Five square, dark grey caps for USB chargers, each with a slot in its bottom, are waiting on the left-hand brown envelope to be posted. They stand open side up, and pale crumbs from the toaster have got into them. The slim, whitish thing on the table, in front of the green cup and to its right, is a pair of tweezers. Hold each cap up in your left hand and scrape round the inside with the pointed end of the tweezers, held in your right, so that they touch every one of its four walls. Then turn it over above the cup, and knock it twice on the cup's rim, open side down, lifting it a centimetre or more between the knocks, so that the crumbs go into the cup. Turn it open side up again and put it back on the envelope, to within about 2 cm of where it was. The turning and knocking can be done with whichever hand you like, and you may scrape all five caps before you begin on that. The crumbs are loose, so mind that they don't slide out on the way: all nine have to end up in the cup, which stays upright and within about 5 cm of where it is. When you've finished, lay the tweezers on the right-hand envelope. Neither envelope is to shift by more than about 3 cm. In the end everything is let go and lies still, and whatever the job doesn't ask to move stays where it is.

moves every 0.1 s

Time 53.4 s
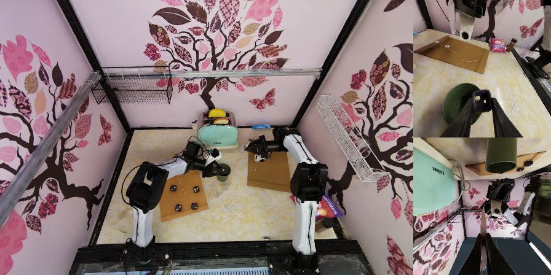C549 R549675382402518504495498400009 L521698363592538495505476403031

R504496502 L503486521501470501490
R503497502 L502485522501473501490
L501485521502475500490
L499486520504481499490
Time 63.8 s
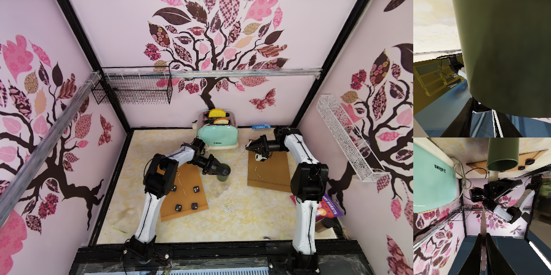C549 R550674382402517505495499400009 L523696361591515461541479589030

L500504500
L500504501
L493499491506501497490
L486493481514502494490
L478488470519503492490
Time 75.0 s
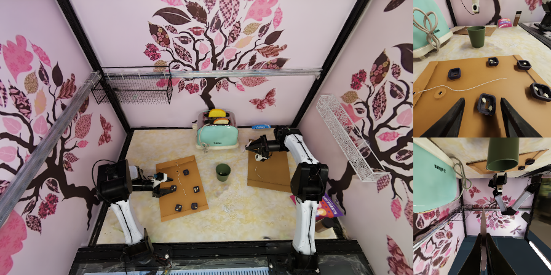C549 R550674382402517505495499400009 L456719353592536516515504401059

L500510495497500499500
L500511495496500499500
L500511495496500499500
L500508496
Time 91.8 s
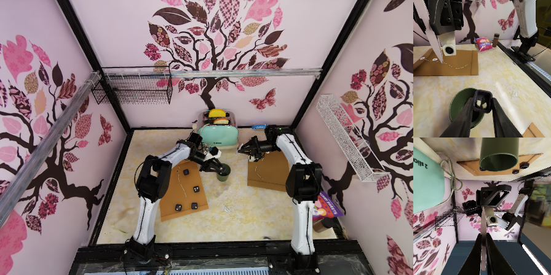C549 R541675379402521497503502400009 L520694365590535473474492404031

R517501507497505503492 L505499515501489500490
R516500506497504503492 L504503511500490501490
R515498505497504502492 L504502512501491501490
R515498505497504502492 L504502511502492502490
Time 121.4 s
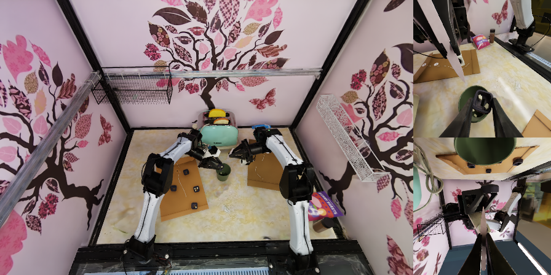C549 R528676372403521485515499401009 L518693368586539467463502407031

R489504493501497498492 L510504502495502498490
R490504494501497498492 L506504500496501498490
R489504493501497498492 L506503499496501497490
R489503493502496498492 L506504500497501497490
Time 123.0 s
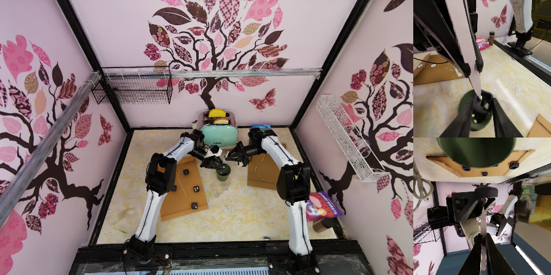C549 R523678369405524481519499402009 L520694368586536465462499407031

R500496500
R500496500
R497501498500499497492
R494507496500498493492
R493511496501498491492
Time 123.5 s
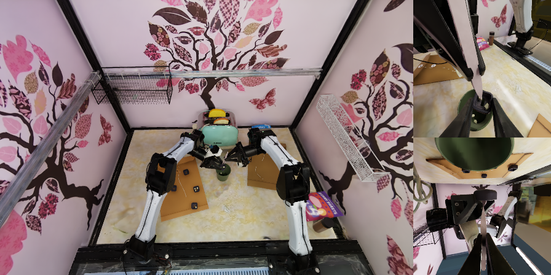C549 R523680368406527480520498402009 L520694368586536465462499407031

R492513496503497489492
R495511499503498491492
R498507501504499493492
R500502505507499497492
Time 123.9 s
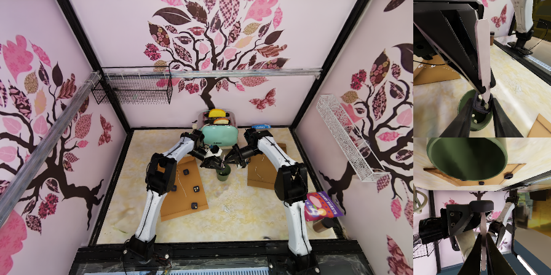C549 R521684367409535478523497403009 L520694368586536465462499407031

R500499508511499501492
R497497510515497503492
R495497512519496504492
R493496506514497503492
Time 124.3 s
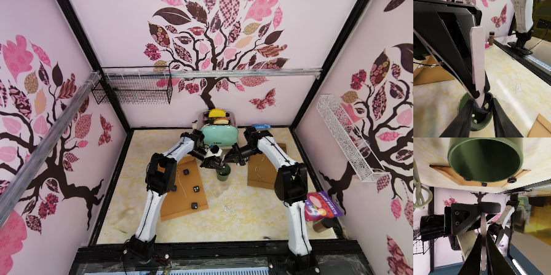C549 R520684369409536480524507403009 L520694368586536465462499407031

R490496502507497502492
R491496496499499501492
R492495492493500499492
R496495491487502498492 L502499499
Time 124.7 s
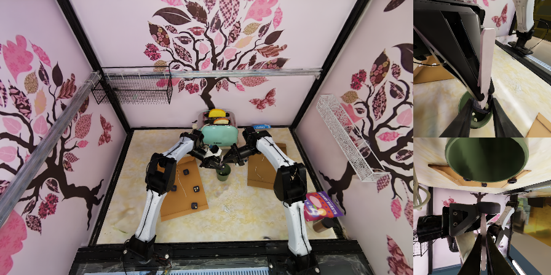C549 R519684368410537479525505403009 L520694368586536465463499407031

R501495489483503497492 L502499499
R508496491482504496492 L502499499
R512496493482505495492
R515497496486505496492
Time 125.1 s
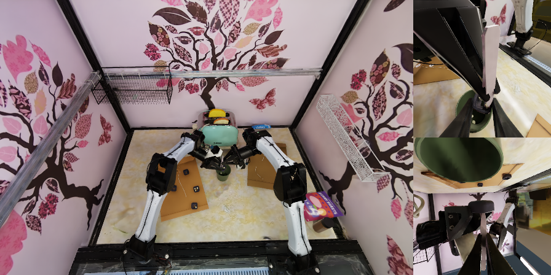C549 R520684366410537476522492403009 L521694367586536464462498408031

R516499499489505497492 L499499503
R514499503497503499492 L499499503
R513499507503502501492
R509499510510500503492
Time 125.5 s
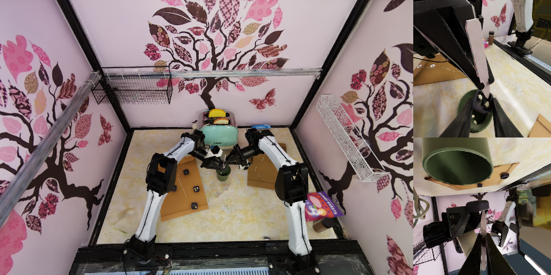C549 R522684367410537478520489403009 L521694368586536464462500408031

R504499512516498504492
R498499512520496505492
R494498511521495505492
R492498508518495504492
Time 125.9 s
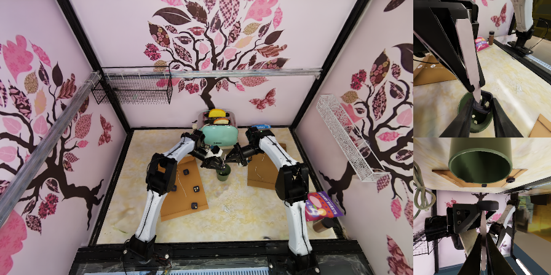C549 R522684369409537480522503403009 L521694368586536464462500408031

R491498506515496504492
R490498504512496503492 L499500498
R493498503509497503492 L500500498
R496496500503499502492 L500499498
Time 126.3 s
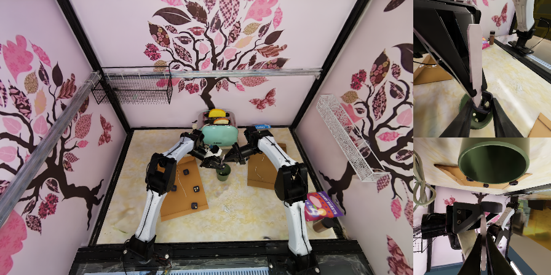C549 R521684370409537481525510404009 L520694369586537465462500407031

R498495497496500501492 L500499498
R500495495491501501492 L500500498
R500495495492501501492 L501500498
R500495497495501501492
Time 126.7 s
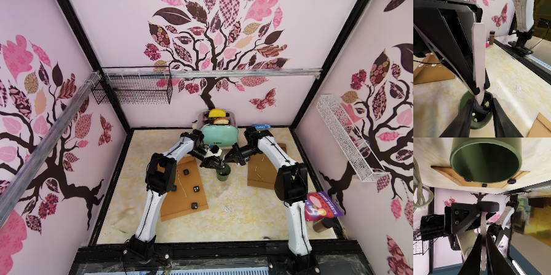C549 R521684369409537480524506403009 L520694368586537465462499407031

R499495499497501502492
R499495500
R499495500
R499495500
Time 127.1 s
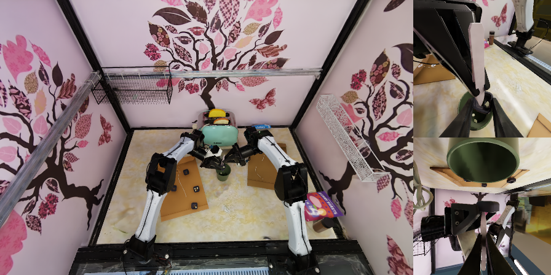C549 R521684369409537480523504403009 L520694368586537465462499407031

R499495500
R499496500
R500497500
R500498500
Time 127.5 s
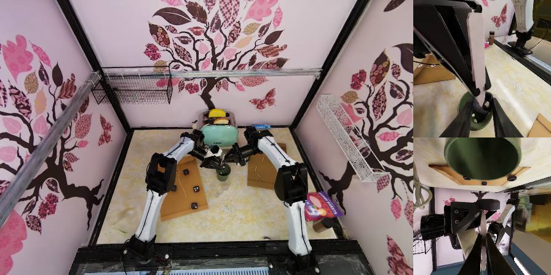C549 R520683369409535479523504403009 L520694368586536465462499407031

hold
hold
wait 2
R497500503507498501492
R493500505514496502492
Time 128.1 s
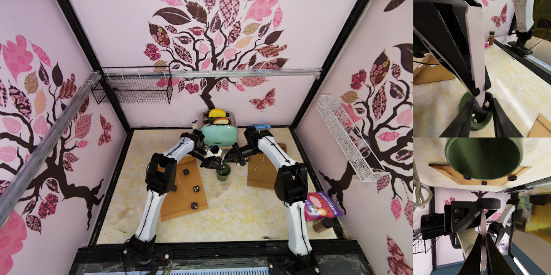C549 R520683369409535480524505403009 L520695368586536465462499407031

R491500501509497501492
R490499497502498500492
R492499492494499498492
R494499489488500497492
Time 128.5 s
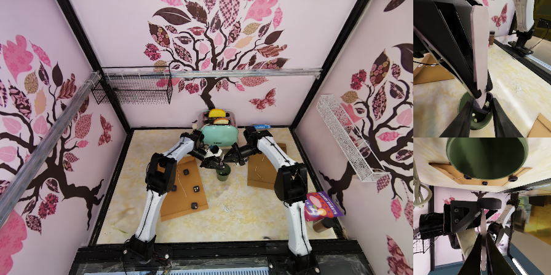C549 R520683369409535480524506403009 L520695368586536465462499407031

R499499488484502496492
R505499490481504494492
R511500494483505494492
R515501496485505494492 L499499501
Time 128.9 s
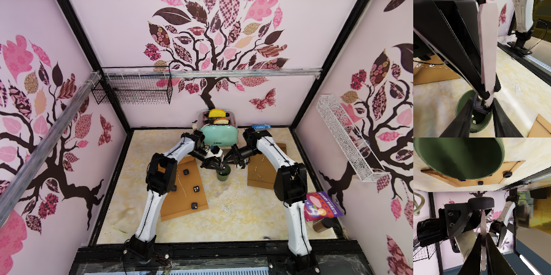C549 R519683366409535477522494403009 L521695367586536464462499408031

R515501499490504496492 L498499502
R515501502496503497492 L498499503
R512501507504501499492 L499499502
R509501510510500501492
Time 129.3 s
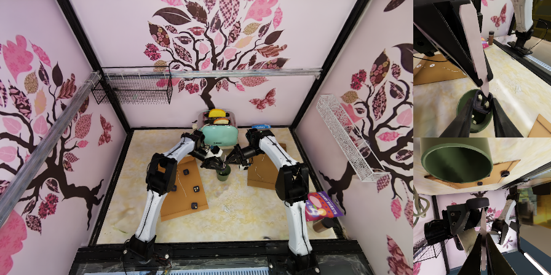C549 R523683367409535478519488403009 L521695368586536464462499408031

R503500511516498503492
R498500512521496504492
R493500510521495504492
R490499508520494504492
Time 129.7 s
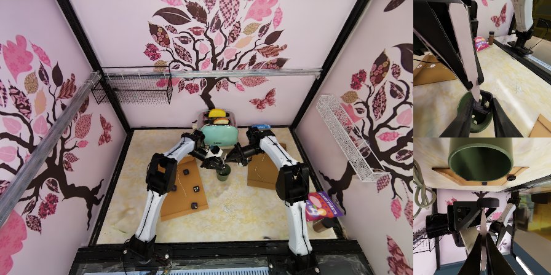C549 R522683369408535481522503402009 L521695368586536464462500408031

R488499505515495503492
R486499502511495502492
R487498498503497501492
R487497494498498500492
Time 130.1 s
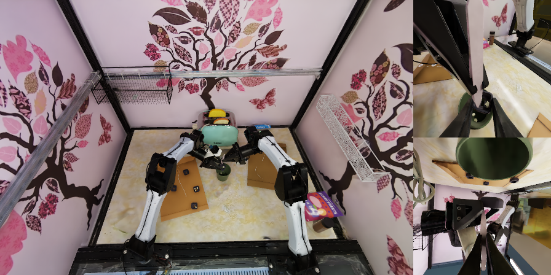C549 R520683369408535480525510404009 L520695368586536465463499407031

R494493494491501503492 L501499499
R503488496486503505492
R510483501487505509492
R512479504490505511492
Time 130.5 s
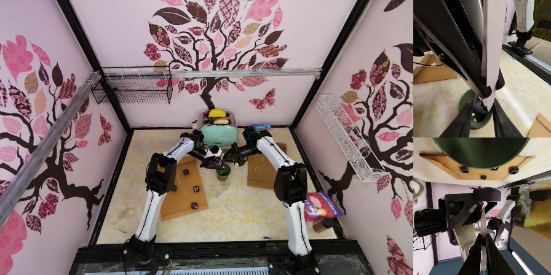C549 R519680368406528478523503403009 L520695368586536465462499407031

R524483513493507509492
R533487519496509507492
R529492516497508504492
R530497517498508503492 L500499500499497500490
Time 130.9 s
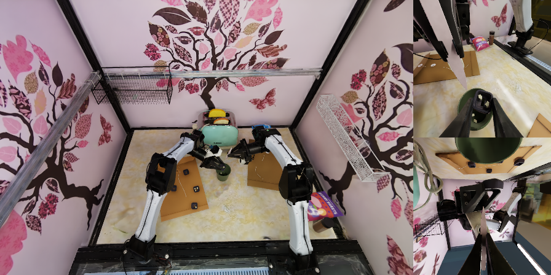C549 R528676373403521486514500401009 L520695368586536465462499407031

R529500515499508502492 L500500500498493500490
R532500516499508501492 L500500501496488501490
R533501516499509500492 L502495504498485500490
R527500513499507500492 L504491509501487499490
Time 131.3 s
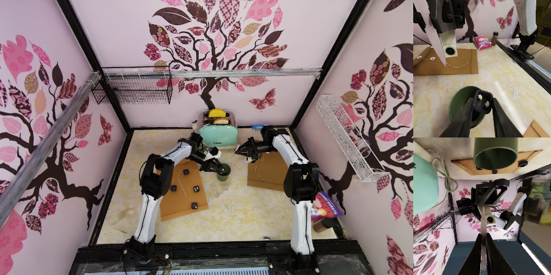C549 R537676378402520495505500400009 L519696365589535470472490405031

R524500510499506500492 L505492512502488499490
R519500508499505500492 L505496513502489500490
R518500507499504500492 L503501510501490501490
R516500506499504500492 L502501510502491502490
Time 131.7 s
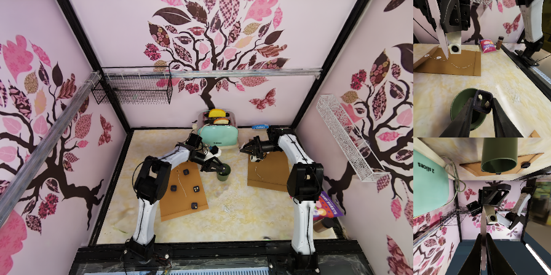C549 R543676380402520500500500400009 L521695366591534477480487403031

R516500506499504500492 L501499510503492502490
R514500506500503500492 L500499509504492502490
R512500505500503500492 L500499508504493502490
R511500504 L500500508504493502490
